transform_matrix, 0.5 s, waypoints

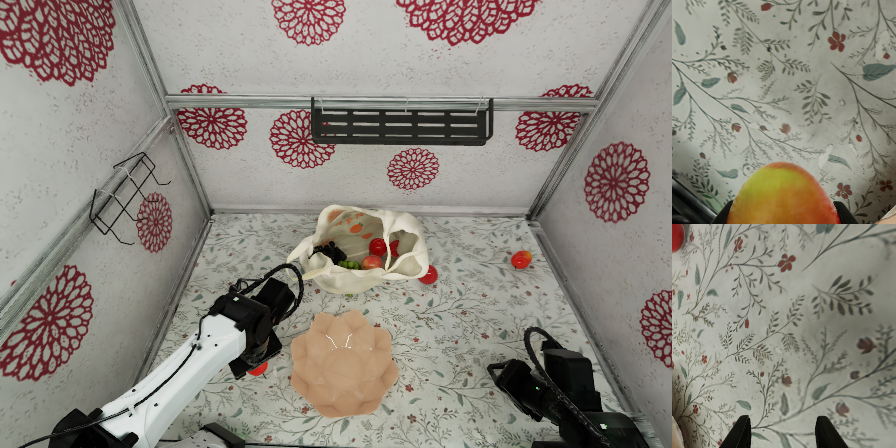R 178 -265 74, 60 23 -77, -45 -70 -56, 36. L 184 275 113, 15 23 -96, 63 -77 -9, 50. Camera -96 73 818, 70 3 -71, 4 -100 -1
right matrix: 0.664 -0.448 0.598 0.178 -0.677 -0.700 0.228 -0.265 0.316 -0.556 -0.769 0.074; gripper: 0.036
left matrix: 0.758 0.635 0.148 0.184 0.597 -0.768 0.234 0.275 0.262 -0.089 -0.961 0.113; gripper: 0.050

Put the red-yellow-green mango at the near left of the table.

right matrix: 0.851 -0.228 0.473 0.164 -0.446 -0.789 0.423 -0.115 0.277 -0.571 -0.773 0.091; gripper: 0.045
left matrix: 0.805 0.589 0.070 0.208 0.571 -0.801 0.178 0.389 0.161 -0.104 -0.981 0.050; gripper: 0.009
